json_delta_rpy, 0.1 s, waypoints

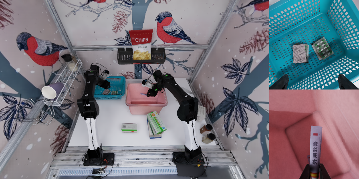R 438 -57 160, 9 49 -87, 87 -46 -17, 13. L 543 317 168, 40 -21 -89, -48 -88 -1, 76. Camera -122 61 886, 65 0 -76, -1 -100 0

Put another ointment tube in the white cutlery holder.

{"right": {"position": {"x": -10.4, "y": -8.6, "z": 65.5}, "rotation": {"roll": 7.6, "pitch": 5.0, "yaw": -10.5}, "grip": 0.12}, "left": {"position": {"x": 0.3, "y": 0.0, "z": 0.5}, "rotation": {"roll": -0.1, "pitch": 0.0, "yaw": 0.1}}}
